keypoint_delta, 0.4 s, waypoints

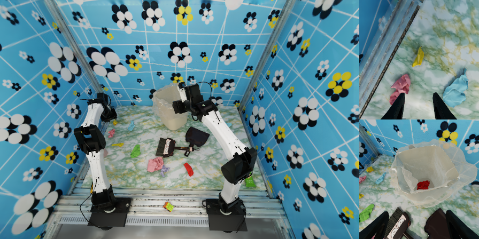R 1 528 563, -38 57 73, 90 5 44, 84. L -505 767 651, -13 95 29, 87 -3 49, 42. Camera 874, -1 76 65, 100 1 0

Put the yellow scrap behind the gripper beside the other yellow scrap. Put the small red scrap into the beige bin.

R510583419547580417534586393 L572508428434504485486495424
